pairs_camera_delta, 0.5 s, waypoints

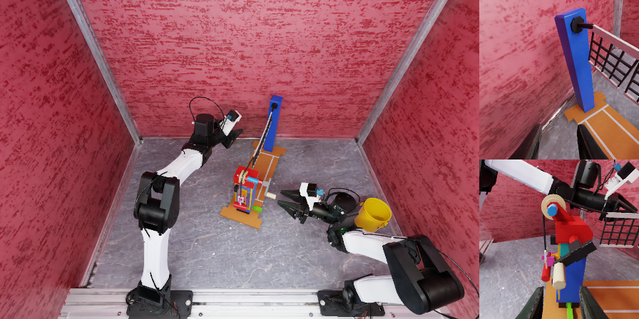R 145 131 787, -93 -30 23, 38 -72 58, 34. L -11 -128 950, 67 -39 63, 65 73 -24, 35. Camera 893, 1 -64 -77

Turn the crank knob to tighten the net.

R: position x=+0 y=+4 z=+3 rotation rx=-1.4 ry=+0.1 rz=-0.2 grip=+1 | L: position x=+26 y=-51 z=+32 rotation rx=-0.7 ry=+12.5 rz=-9.8 grip=+1
